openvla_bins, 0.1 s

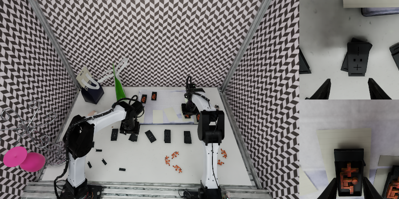R 255 100 1016, 2 55 83, 100 0 -3, 38. L -111 205 906, 1 65 76, 100 5 -5, 61. Camera 881, -2 -64 -77

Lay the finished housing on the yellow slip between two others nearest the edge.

128 128 128 128 128 128 95 130 128 128 128 128 128 168
